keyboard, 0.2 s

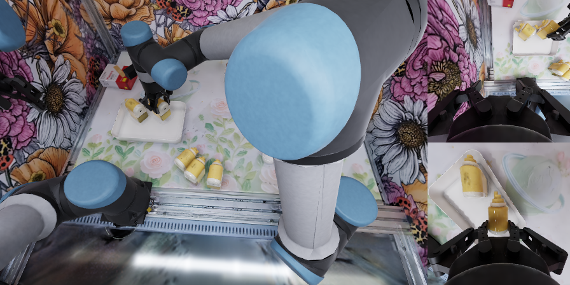R -195 597 474, -1 100 0, 64 0 77, 44. L -474 399 312, 0 100 0, 100 0 -7, 85. Camera 689, 0 88 47, 100 0 0

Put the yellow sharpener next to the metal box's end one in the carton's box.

R> f3 x40
